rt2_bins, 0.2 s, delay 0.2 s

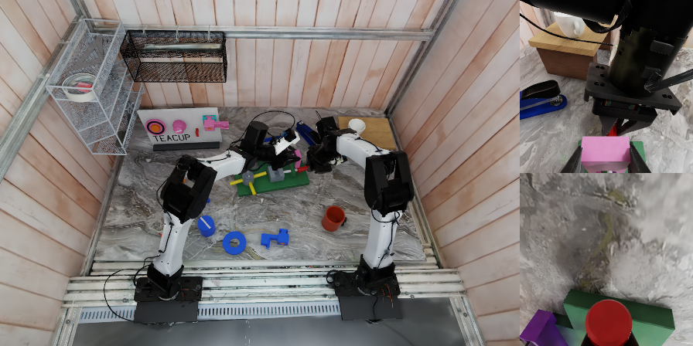R 419 -173 44, 19 27 -94, -95 -18 -24, 17. L 414 -106 132, 18 -91 -36, -98 -19 0, 34. Camera -180 50 950, 54 -3 -84, -3 -100 2

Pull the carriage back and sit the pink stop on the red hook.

0 128 130 128 128 128 128 255 128 128 128 128 128 128 255
